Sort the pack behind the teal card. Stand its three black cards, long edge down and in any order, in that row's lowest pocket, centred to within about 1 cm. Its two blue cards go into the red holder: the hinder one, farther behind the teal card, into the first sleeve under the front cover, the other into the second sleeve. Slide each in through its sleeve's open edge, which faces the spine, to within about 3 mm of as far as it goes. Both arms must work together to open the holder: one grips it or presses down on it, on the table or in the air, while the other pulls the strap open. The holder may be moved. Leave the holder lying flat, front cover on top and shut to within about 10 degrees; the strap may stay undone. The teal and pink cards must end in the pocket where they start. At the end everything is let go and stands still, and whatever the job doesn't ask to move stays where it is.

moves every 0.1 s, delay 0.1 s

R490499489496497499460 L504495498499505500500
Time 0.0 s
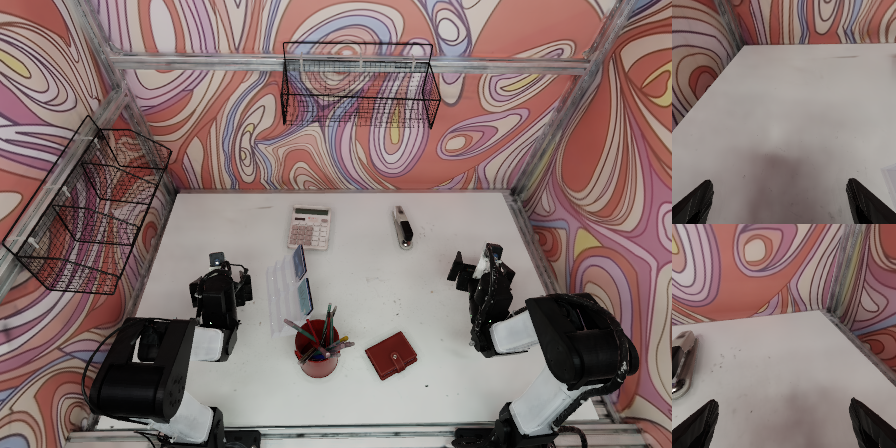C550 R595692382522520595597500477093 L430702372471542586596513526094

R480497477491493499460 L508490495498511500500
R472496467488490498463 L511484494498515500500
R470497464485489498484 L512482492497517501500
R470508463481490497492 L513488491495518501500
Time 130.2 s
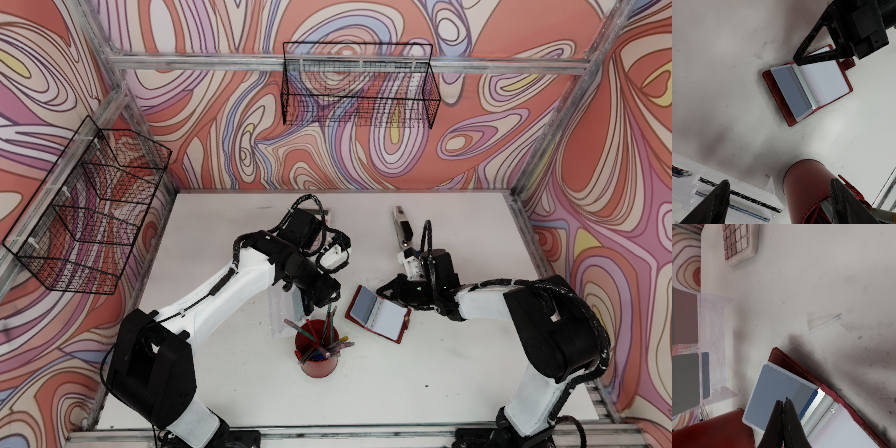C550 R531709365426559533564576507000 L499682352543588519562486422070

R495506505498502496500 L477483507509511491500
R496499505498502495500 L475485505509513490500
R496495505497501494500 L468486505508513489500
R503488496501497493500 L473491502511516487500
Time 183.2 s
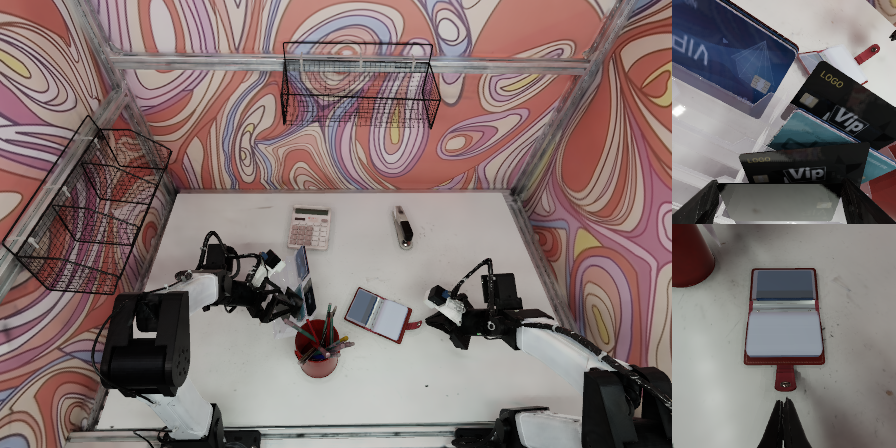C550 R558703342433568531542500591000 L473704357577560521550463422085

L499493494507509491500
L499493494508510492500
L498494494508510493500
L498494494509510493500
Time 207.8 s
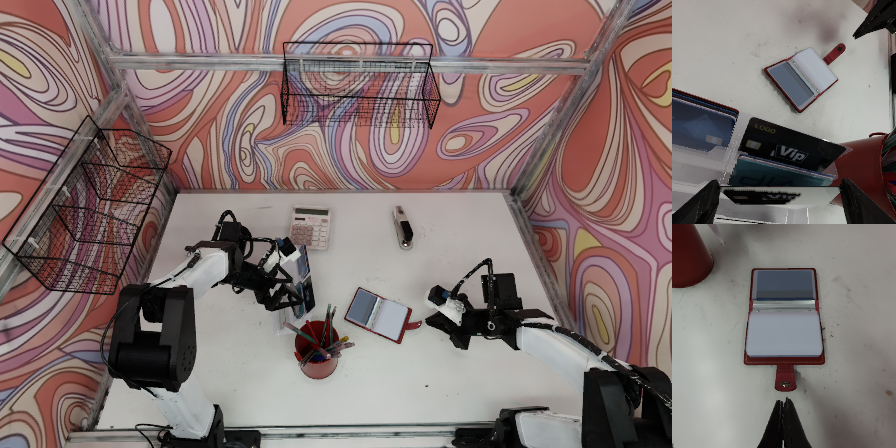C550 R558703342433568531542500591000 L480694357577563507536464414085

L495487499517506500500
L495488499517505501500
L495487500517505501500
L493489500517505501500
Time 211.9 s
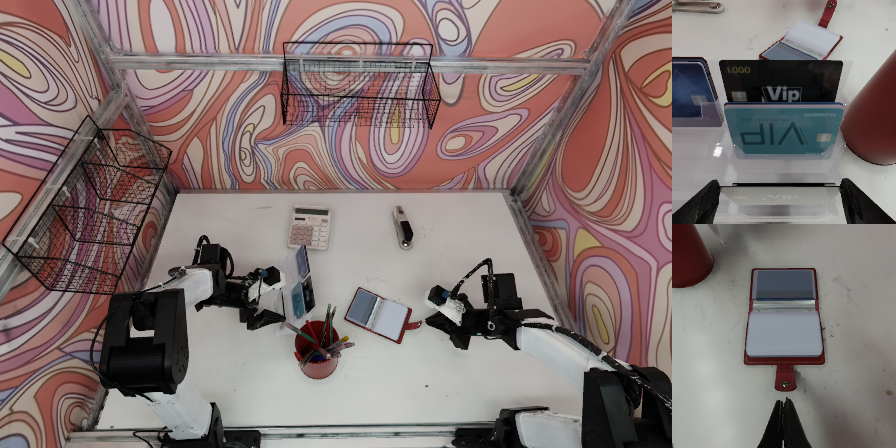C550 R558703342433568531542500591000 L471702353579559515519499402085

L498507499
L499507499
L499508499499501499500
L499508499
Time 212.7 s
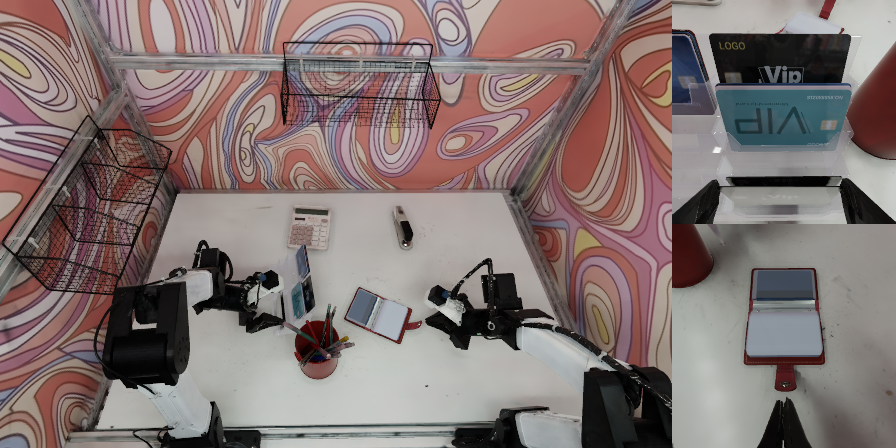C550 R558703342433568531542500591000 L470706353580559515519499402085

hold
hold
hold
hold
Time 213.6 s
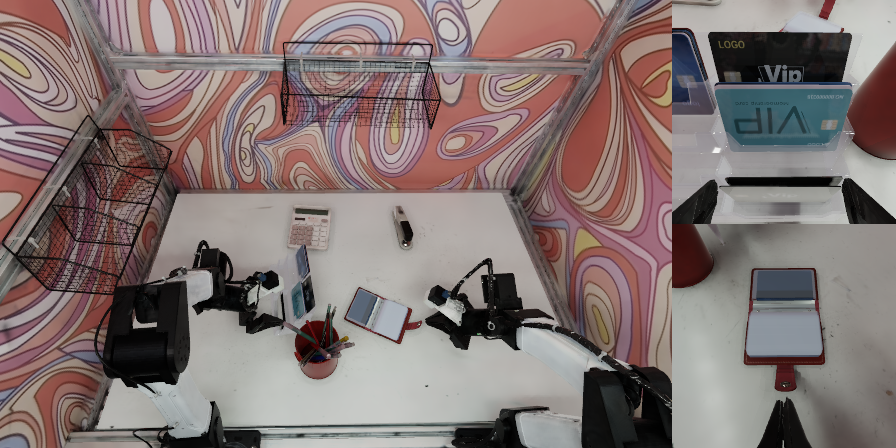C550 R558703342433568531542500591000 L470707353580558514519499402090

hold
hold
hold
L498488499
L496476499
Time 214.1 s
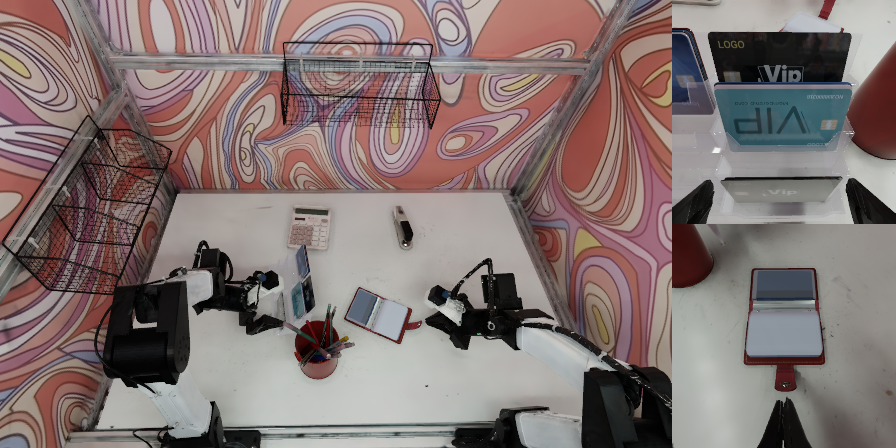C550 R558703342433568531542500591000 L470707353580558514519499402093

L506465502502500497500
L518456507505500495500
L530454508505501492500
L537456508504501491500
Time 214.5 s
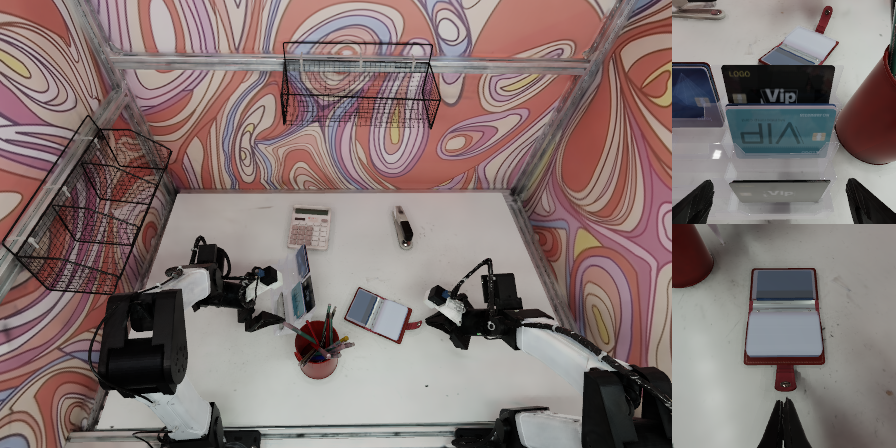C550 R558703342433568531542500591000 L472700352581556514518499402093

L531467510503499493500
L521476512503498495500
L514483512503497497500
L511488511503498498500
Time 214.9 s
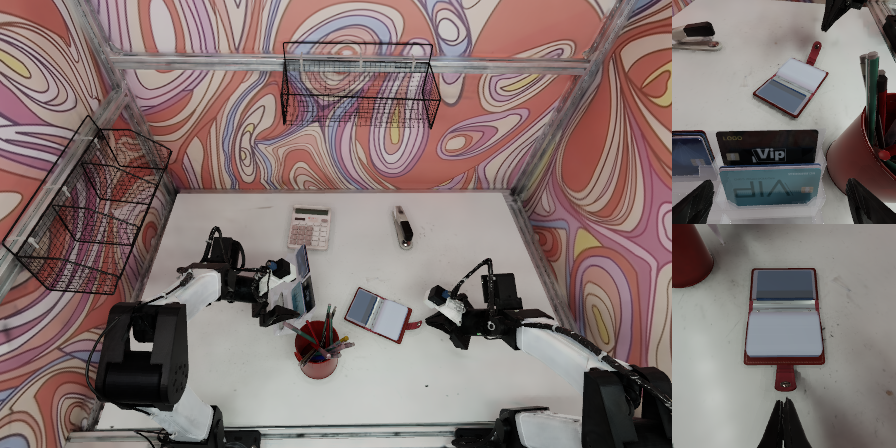C550 R558703342433568531542500591000 L481693353585551513517498401093

L512489509504499499500
L512490508504499499500
L510491507504499499500
L506492506503499500500
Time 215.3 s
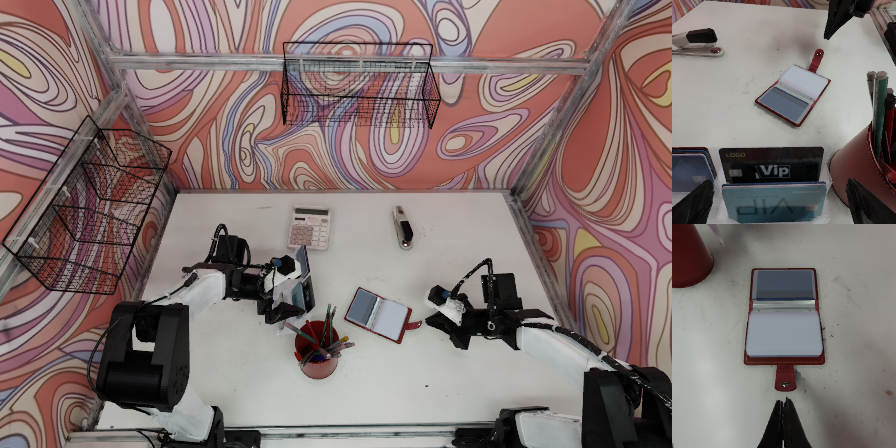C550 R558703342433568531542500591000 L484692354586550514517498401093

L503493505503499500500
L503493504503499500500
L503493504503499500500
L502494504503499500500
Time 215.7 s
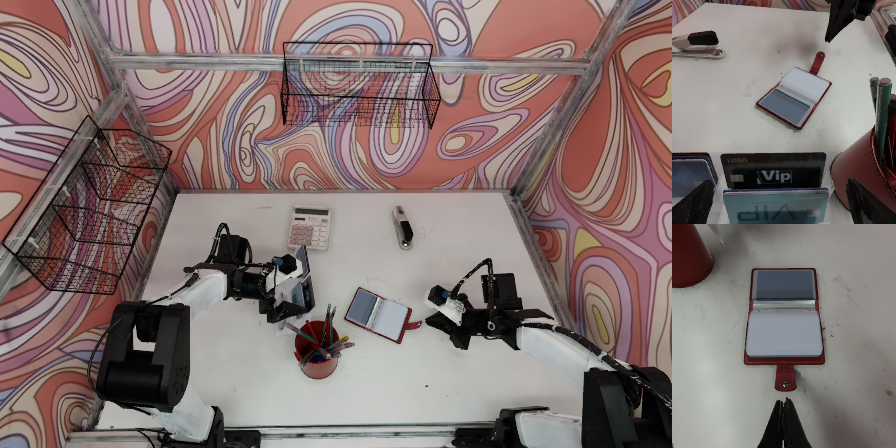C550 R558703342433568531542500591000 L485692354586549514518498402093

L502494503503499501500
L501496503
L500498502
hold
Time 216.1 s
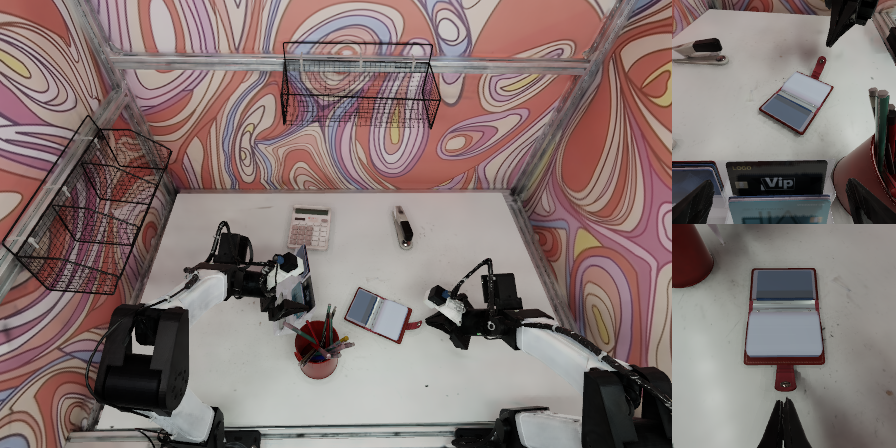C550 R558703342433568531542500591000 L486690355586549516518500402093

L498502501
L499502501
hold
hold
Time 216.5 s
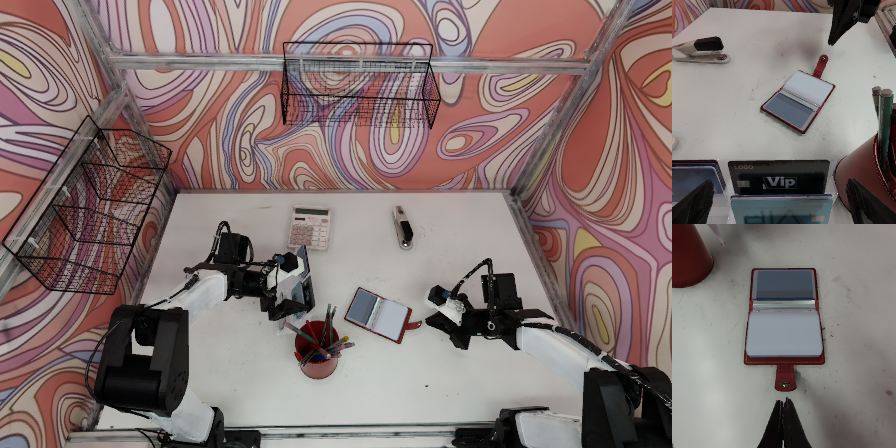C550 R558703342433568531542500591000 L485690355585549516518500402093

hold
hold
L502502500500500499500
L503505500
L505507500500501498500
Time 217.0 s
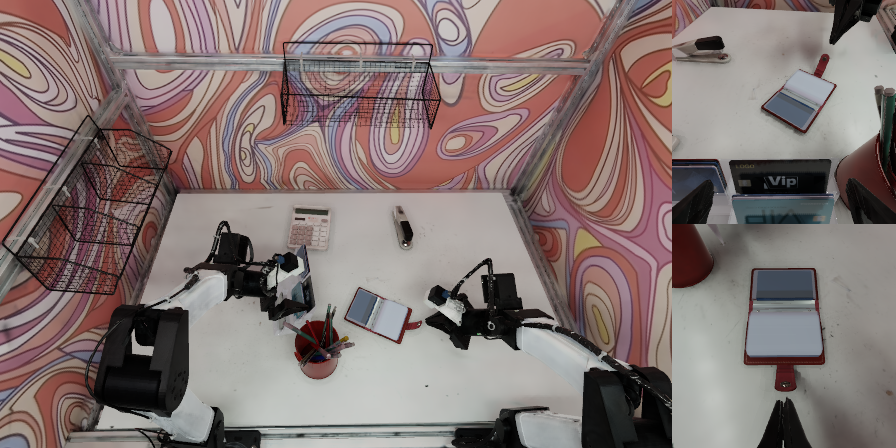C550 R558703342433568531542500591000 L485690356585550517519501402093

L505507500
L505506501
L504506500
L504507499
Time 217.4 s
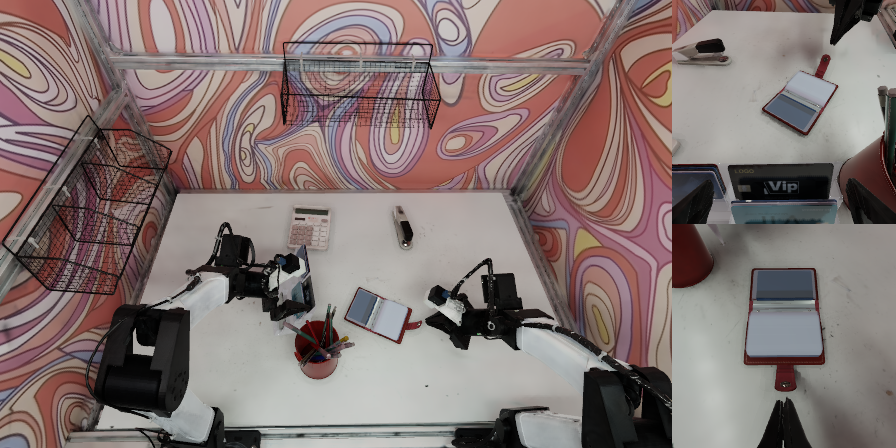C550 R558703342433568531542500591000 L486691356586549517518503402093

L503507499
L503507499
L502507499
L502507499
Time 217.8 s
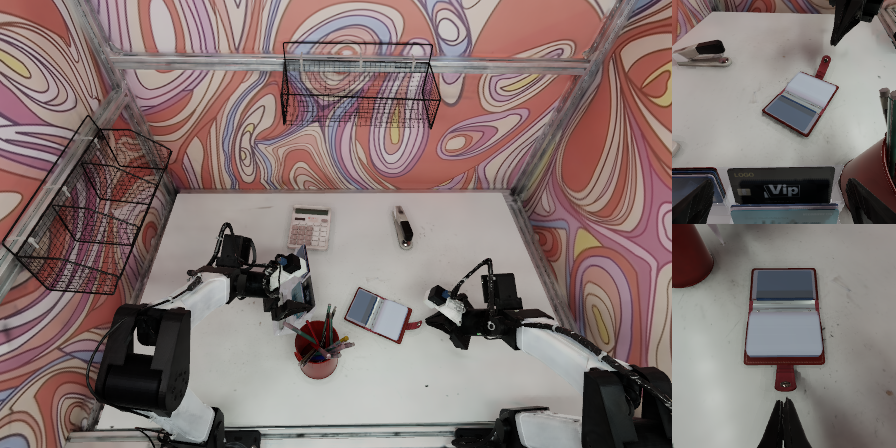C550 R558703342433568531542500591000 L487691356586548518518503402093

L501507499
L501507498
L501505498
L501502498
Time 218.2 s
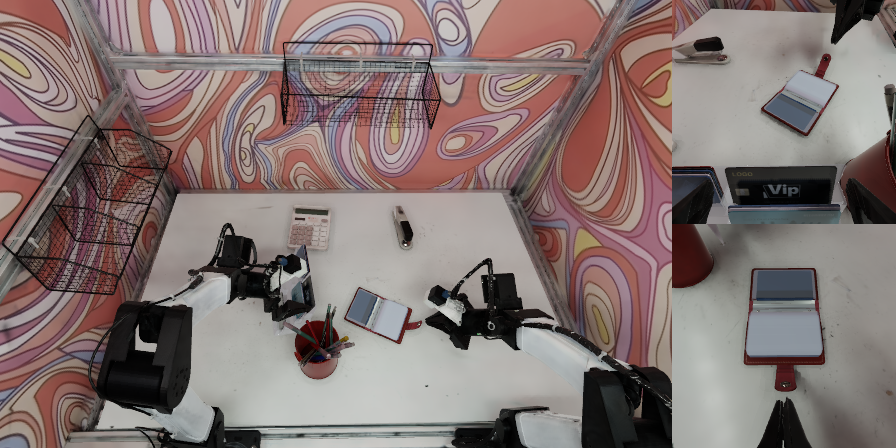C550 R558703342433568531542500591000 L487692356586549517518501402093

hold
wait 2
L501499498
L502499498
L502500499
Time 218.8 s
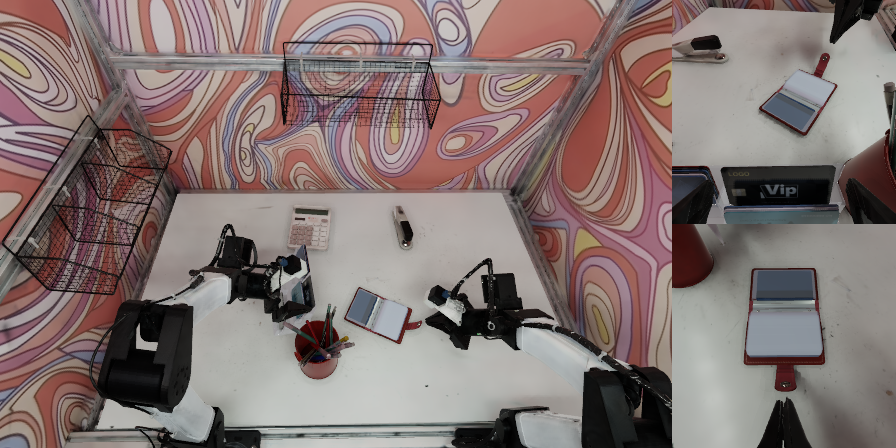C550 R558703342433568531542500591000 L487693355586549516518501402093

L503500500
L504500501
L504501502
L503501502
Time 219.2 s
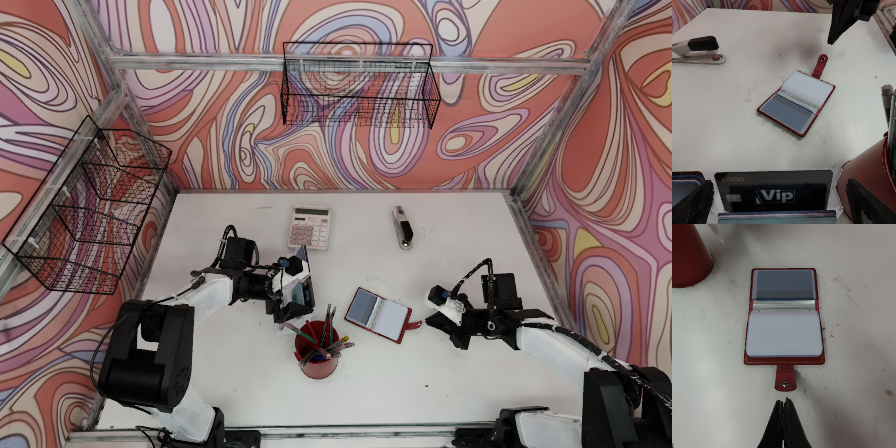C550 R558703342433568531542500591000 L488693355586548515517500402093

L502502503
L502502502
L501502502
L501502502
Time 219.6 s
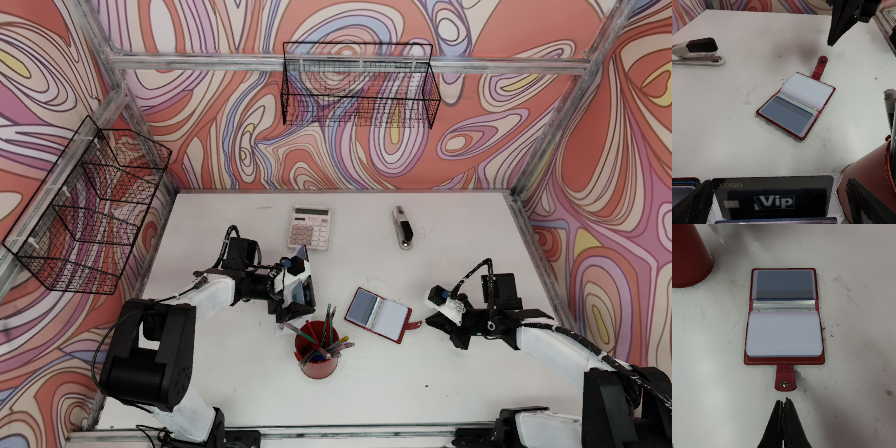C550 R558703342433568531542500591000 L489693355587548515517500401093

L500502502
L500502502
L499502502
L499502502
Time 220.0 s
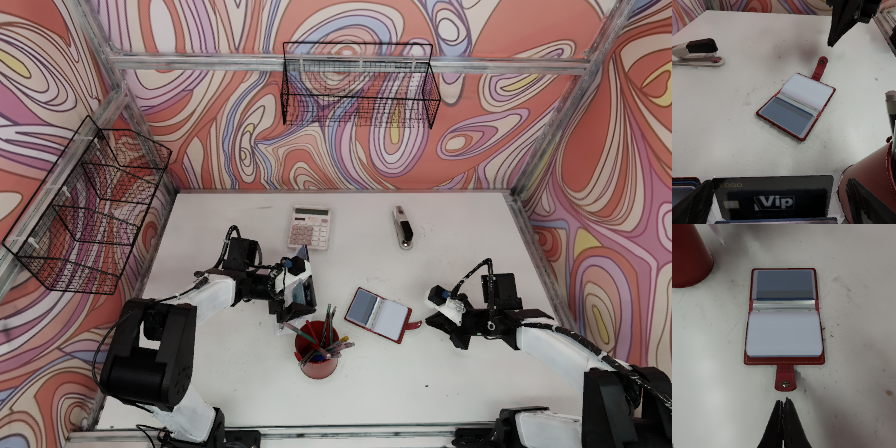C550 R558703342433568531542500591000 L490693355587547515517500401093

L499502501
L499501501
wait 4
L498500501
L497499500
L496498501
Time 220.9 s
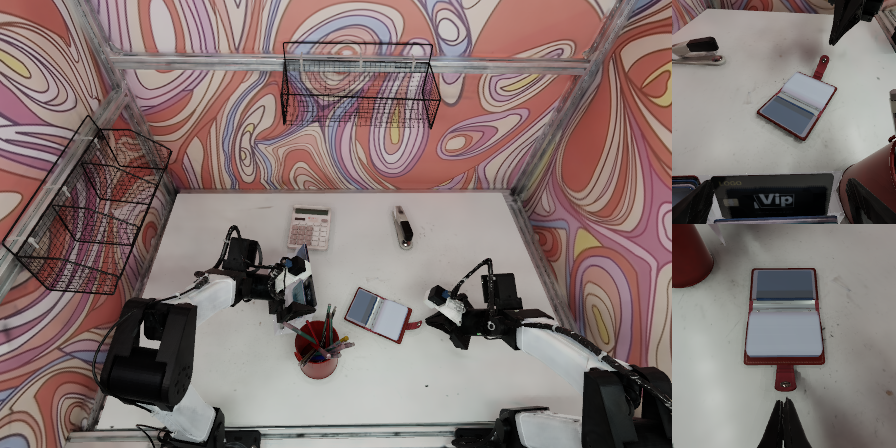C550 R558703342433568531542500591000 L490693356586548516518500402093

L495497501
L496497501
L497496502
L497496503
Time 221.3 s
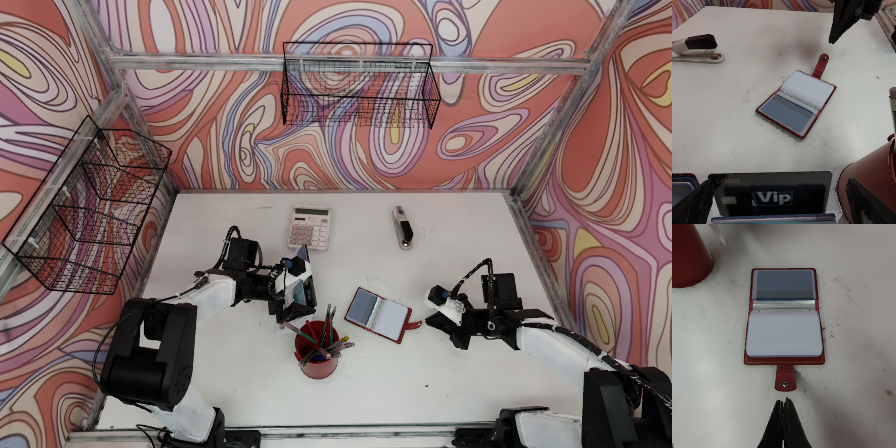C550 R558703342433568531542500591000 L489694355586549515518500402093

L497495503
L497495504
L497495504
L498495504
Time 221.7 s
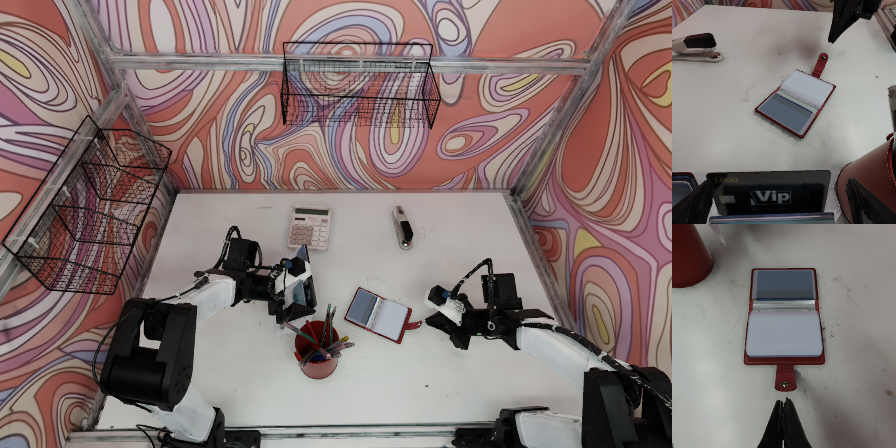C550 R558703342433568531542500591000 L489694355586549515518499402093

L498495503
L499496502
L500497502
L500497501
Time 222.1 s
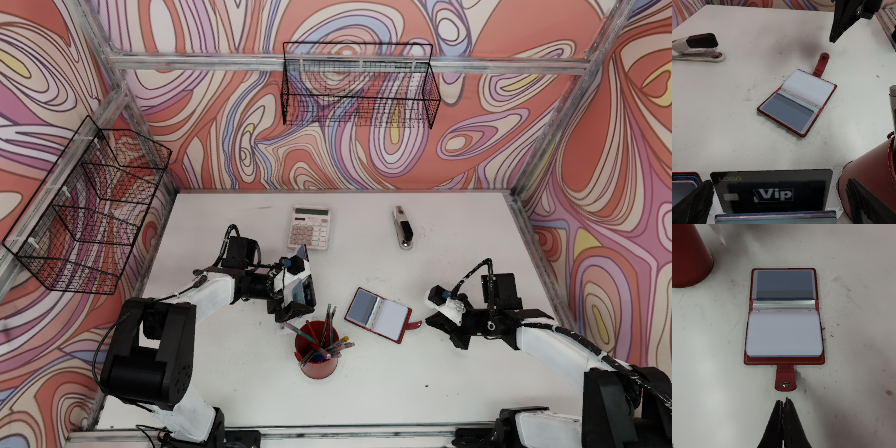C550 R558703342433568531542500591000 L489694356586549515518500402093

L501498501
L501498501
L501498501
L501498500
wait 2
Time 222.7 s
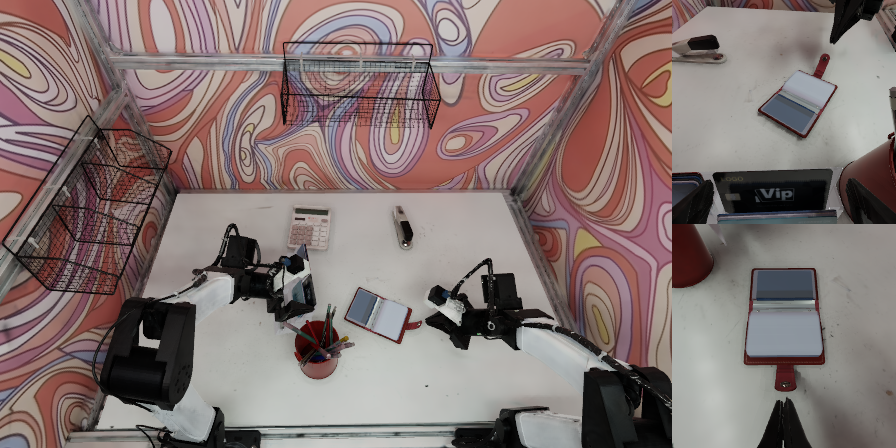C550 R558703342433568531542500591000 L489693356586549515518500402093

hold
L501500500
L502501499
L503502499
L504503498
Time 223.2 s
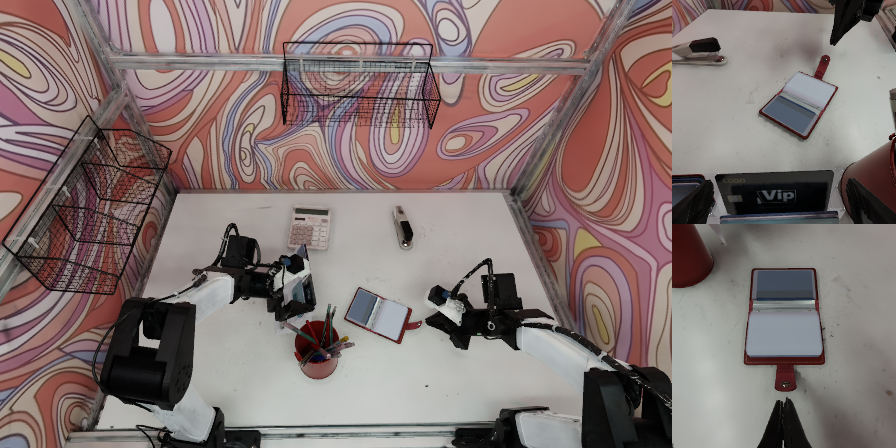C550 R558703342433568531542500591000 L489693356586548516517501402093

L504504496
L503504495
L503505493
L503506491
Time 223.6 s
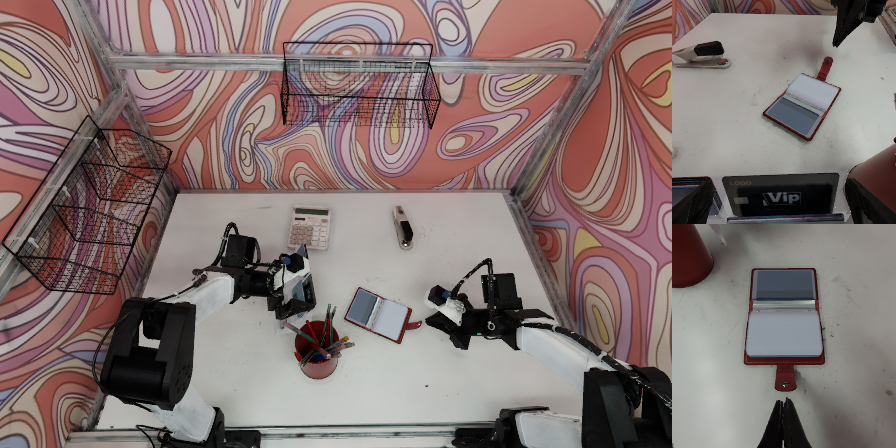C550 R558703342433568531542500591000 L489692357586547517518503402093

L503506490
L503505490
L503503491
L503503491
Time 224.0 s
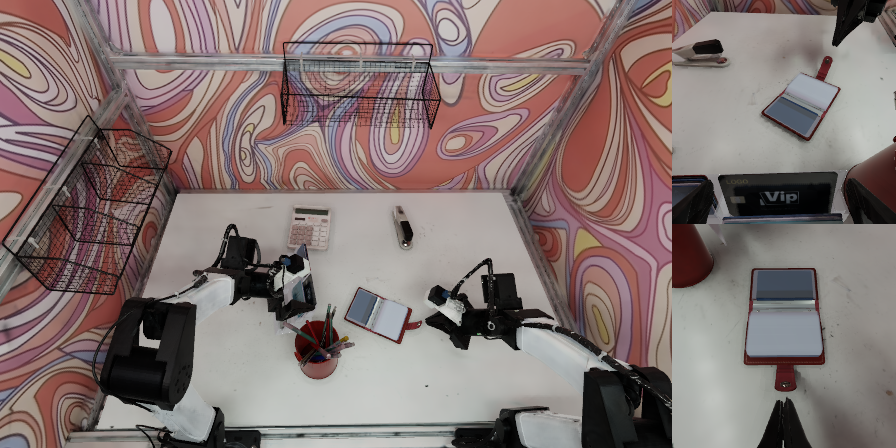C550 R558703342433568531542500591000 L489693357586547517518502402093

L502502490
L500501490
L499501490
L499501490
L500501490
L501500490
L501500490
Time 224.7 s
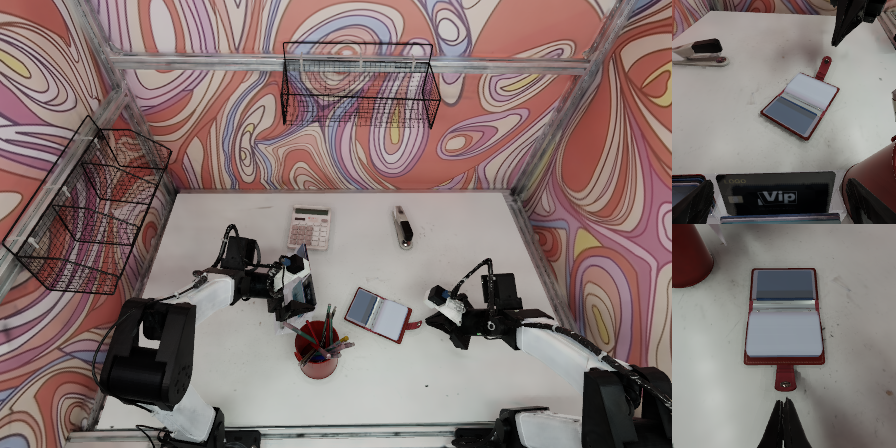C550 R558703342433568531542500591000 L489693356586547517518501402093

L501500490
L500501492
L500502495
L500502498
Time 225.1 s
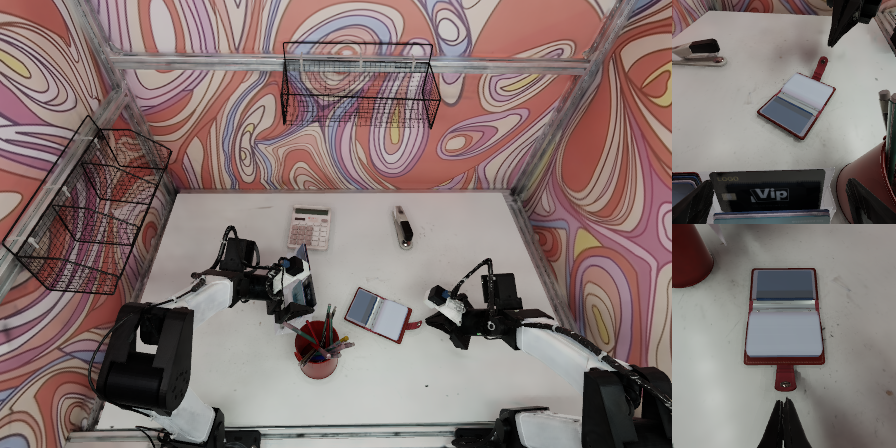C550 R558703342433568531542500591000 L489692355586548516518501402093

hold
hold
hold
hold
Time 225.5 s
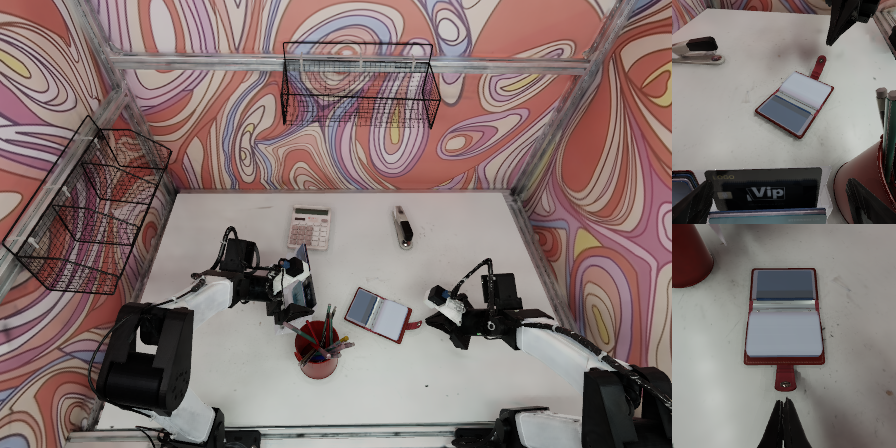C550 R558703342433568531542500591000 L489693354586548516518500402093

L501501502501499500500
L502502503501498500500
L502502505
L501501508
L500499510
L499500511
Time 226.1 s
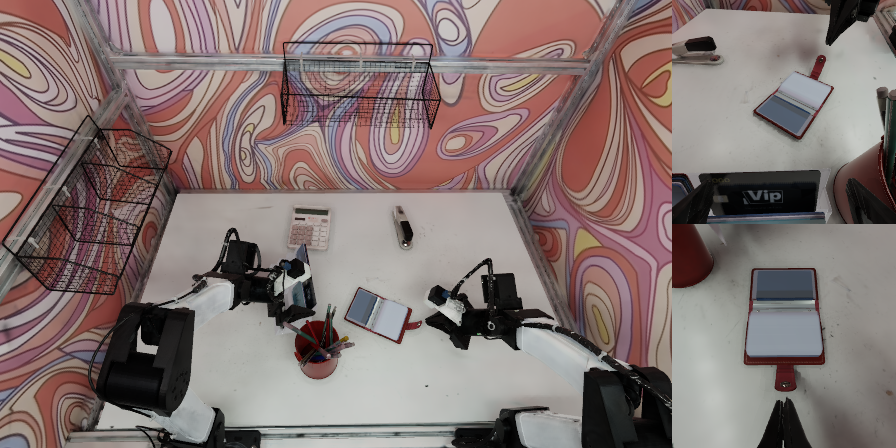C550 R558703342433568531542500591000 L489693354586548516518500402093

L499500511
L499500512
L499500513
L499500513
L499500512
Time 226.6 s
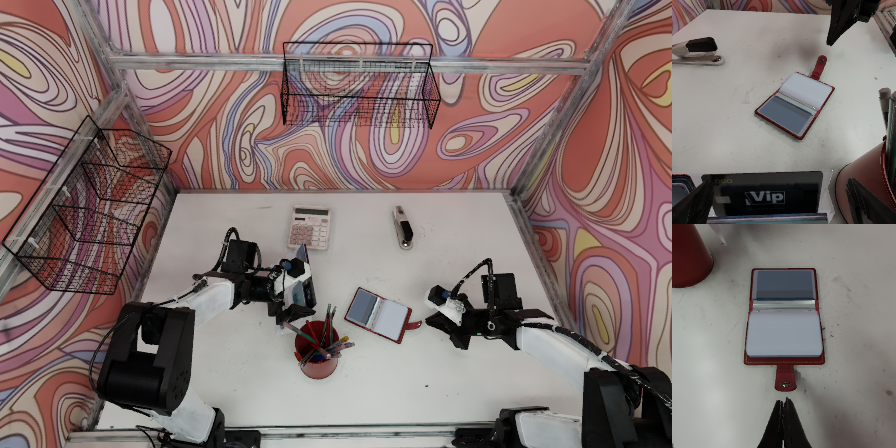C550 R558703342433568531542500591000 L489693354586548516518501402093

L498500511
L498500511
L499500509
L499500506
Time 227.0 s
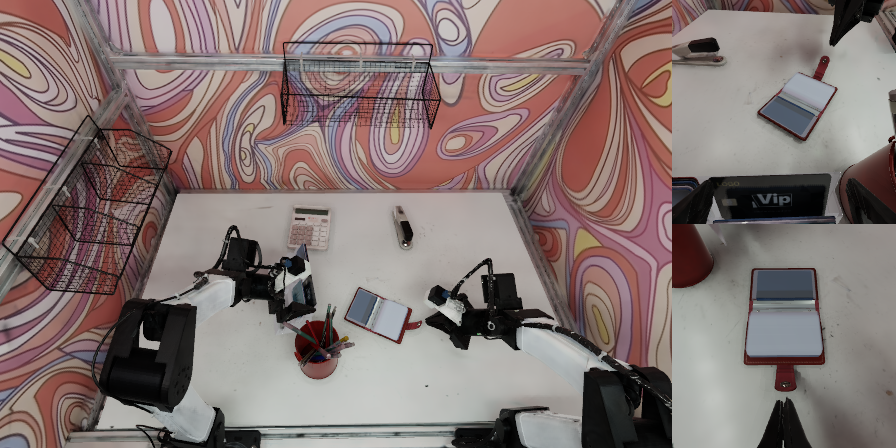C550 R558703342433568531542500591000 L489693356586548516518501402093

L499500504
L499500503
L499500502
hold
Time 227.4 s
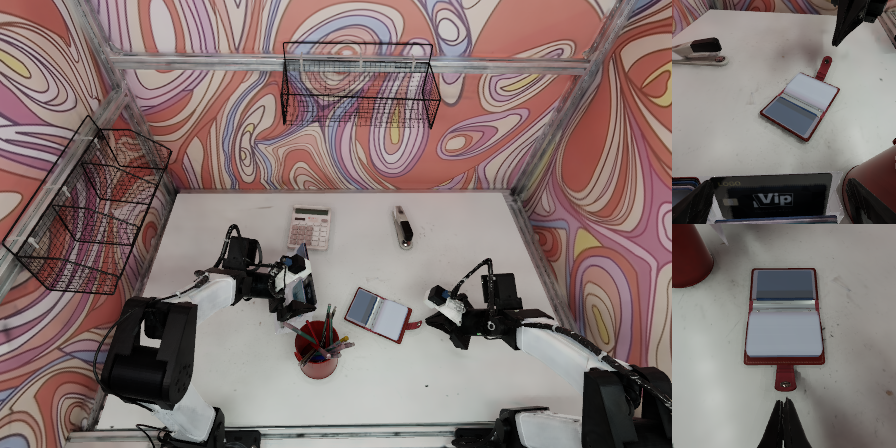C550 R558703342433568531542500591000 L489693357586548516518501402093

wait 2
L496497500500499501500
L492494500500499502500
L494493501499498505500
L498494501499498508500
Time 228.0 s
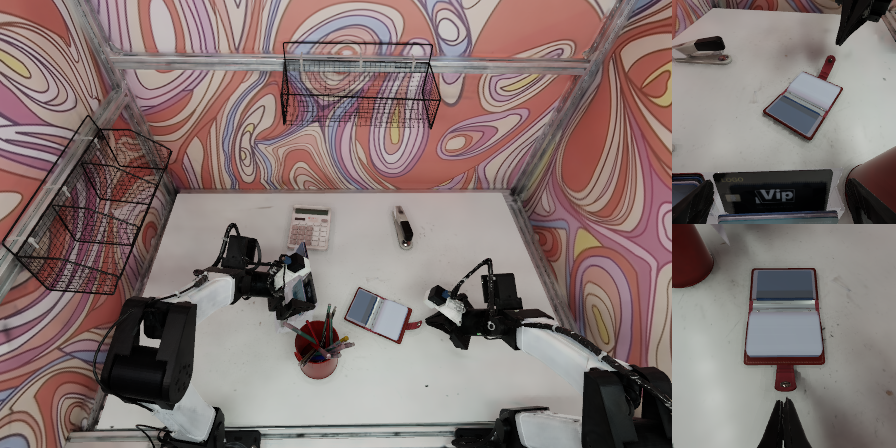C550 R558703342433568531542500591000 L488693358585549518520501402093

L502496497499499507500
L502497494499500504500
L503496492
L502495492
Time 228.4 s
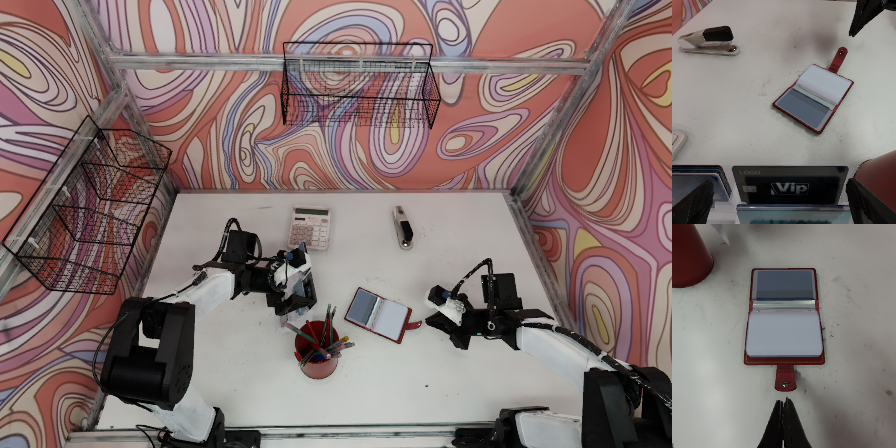C550 R558703342433568531542500591000 L487693360582554521523502403093

L503495492
L503494492
L503494493
L502497495
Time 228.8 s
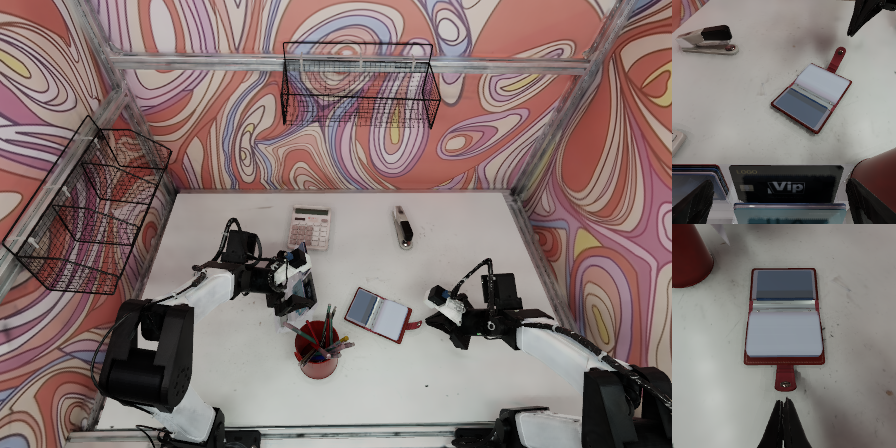C550 R558703342433568531542500591000 L487692359582554520523502403093

L501500497
L501502498
hold
hold
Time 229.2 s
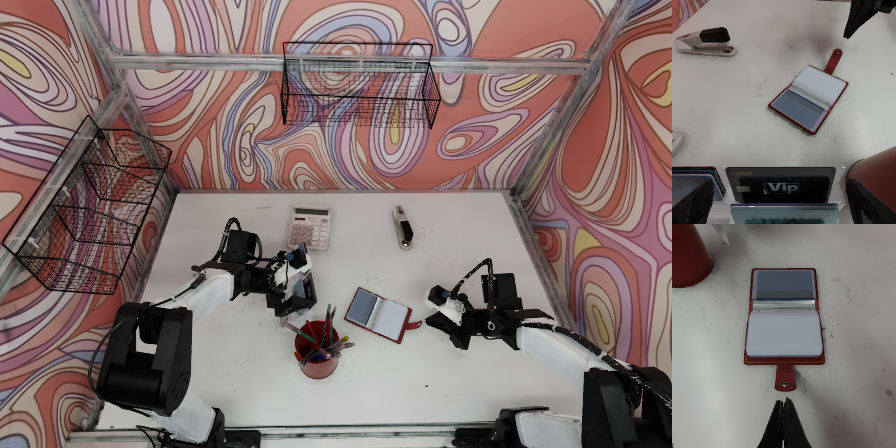C550 R558703342433568531542500591000 L488691358582554520522502403093

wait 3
L502501499499501500500
L503502500
L503502500
L503503501
L502503502
L502504502
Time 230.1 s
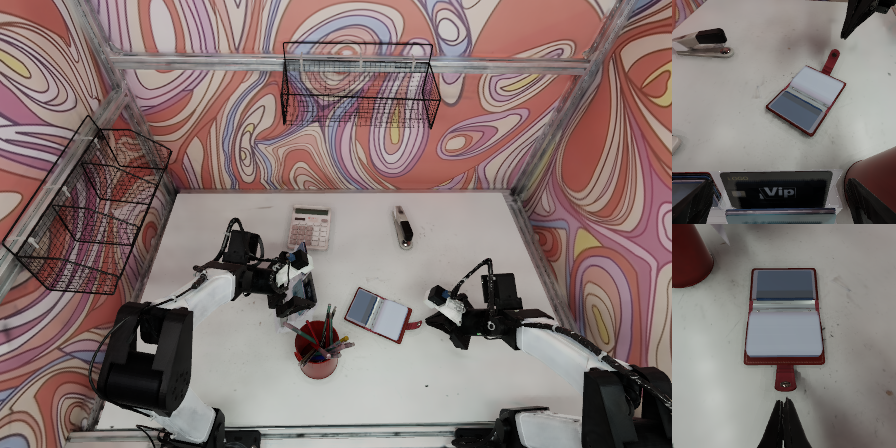C550 R558703342433568531542500591000 L489691358582554519521502402093

L503504503
L503505503
L503505504
L502506504
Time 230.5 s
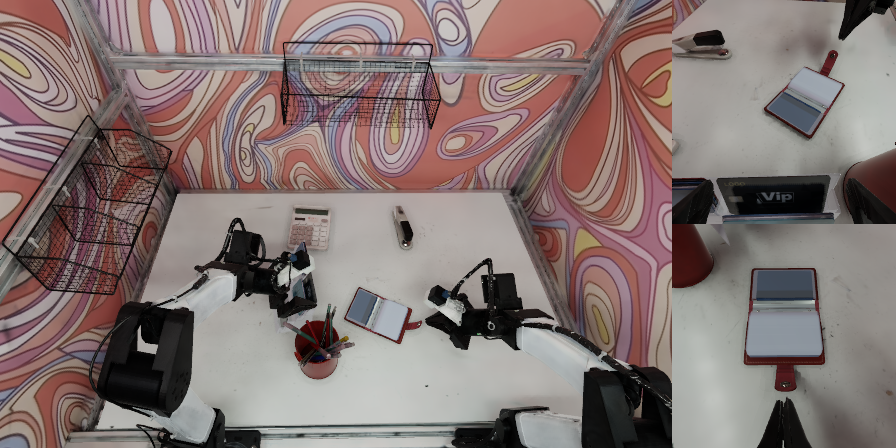C550 R558703342433568531542500591000 L489691357582554518520502402093

L501506504
L501506504
L500506504
L500506503
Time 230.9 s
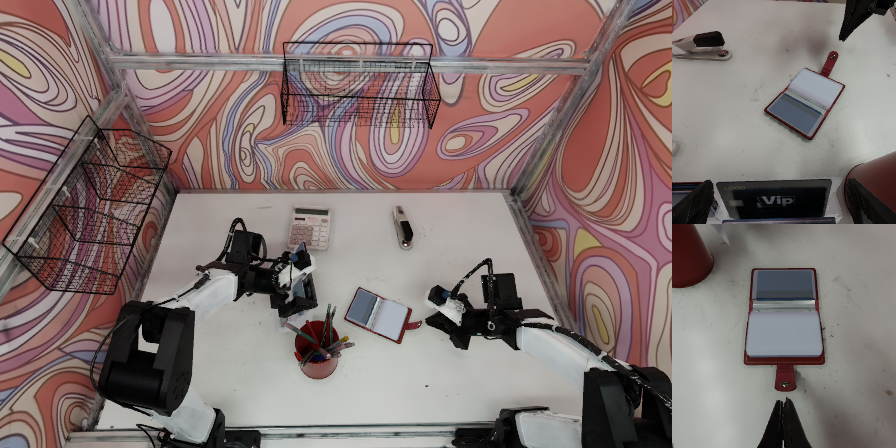C550 R558703342433568531542500591000 L490691358582554518520502402093

L500506503
L500506503
L500505503
L499504502
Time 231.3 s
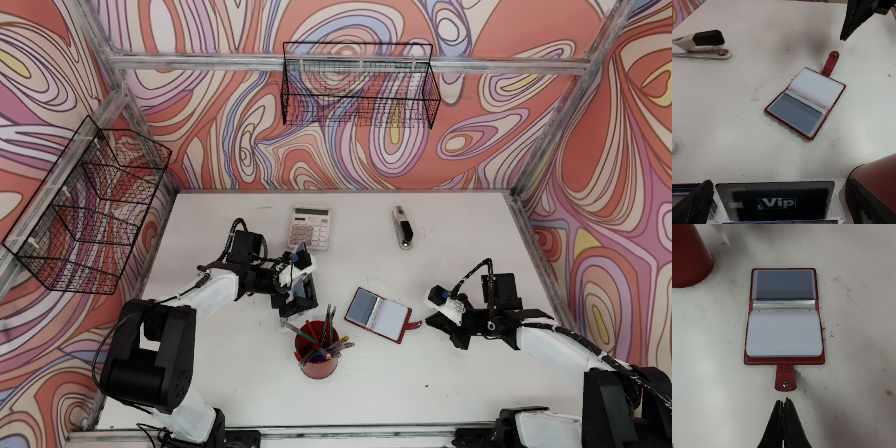C550 R558703342433568531542500591000 L490692358582554518520501402093

L499502501
L499502501
L499502501
L499502501
hold
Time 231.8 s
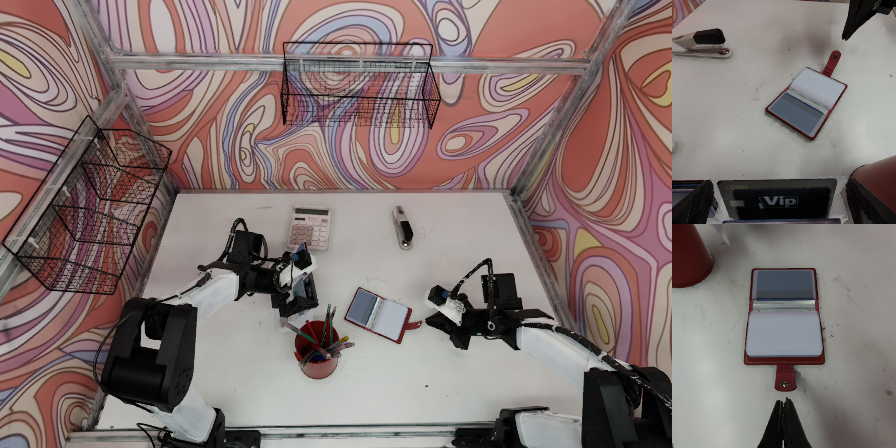C550 R558703342433568531542500591000 L490692359582554518521501402093

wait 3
L500500499
hold
hold
L500500498
hold
L500500498
L500500498
L500500498
L500500498
hold
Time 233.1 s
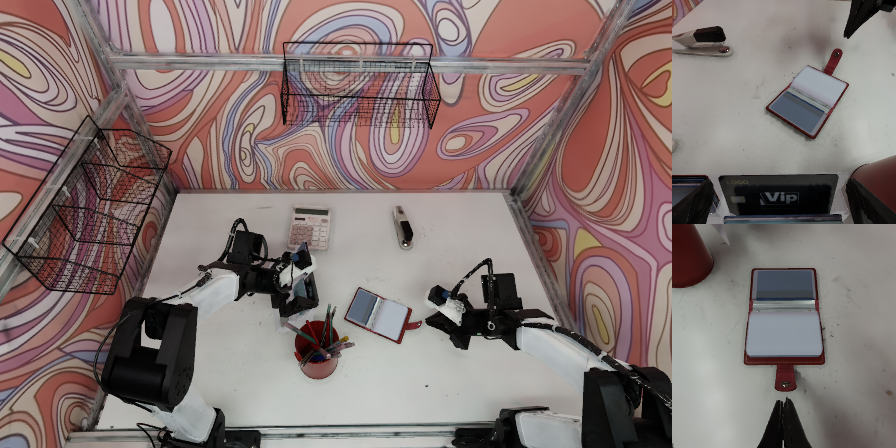C550 R558703342433568531542500591000 L490693359582554518521501402093

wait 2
L501498499
L501498499
L501498500
L500498500
L500497500
L500498500
L500498500
hold
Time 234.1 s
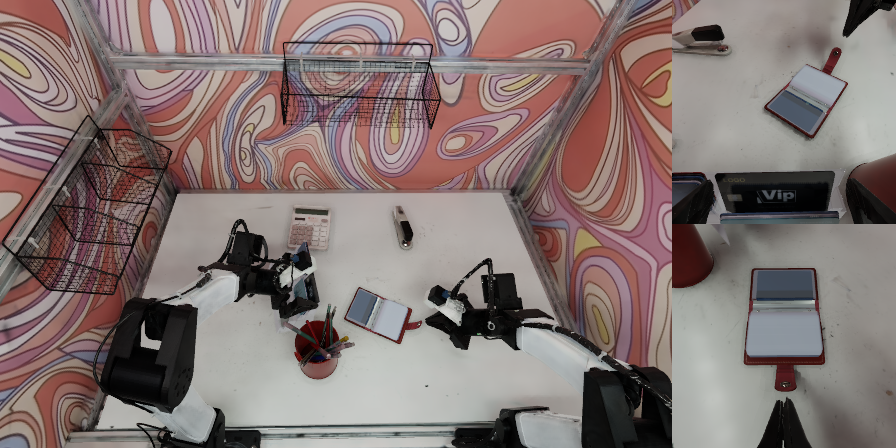C550 R558703342433568531542500591000 L490693358582555518521501402093

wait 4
L500499500
L499498500
L498498500
L497497500
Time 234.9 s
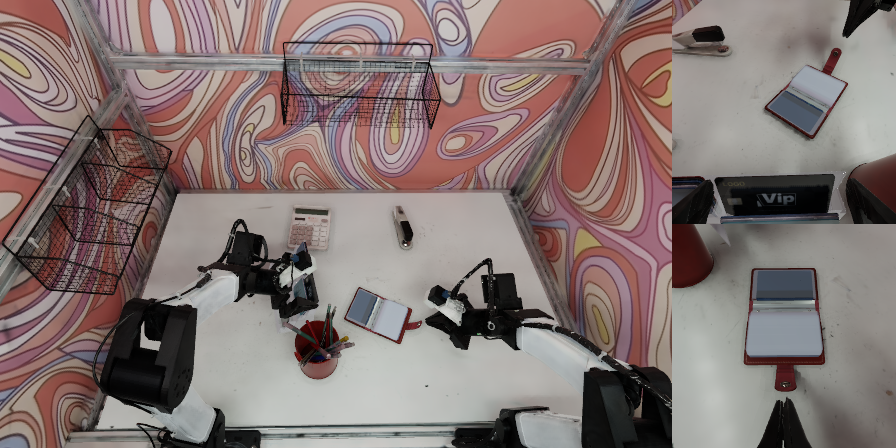C550 R558703342433568531542500591000 L490693358582555518521501402093

L497497499
L497496499
L496495499
L495495499
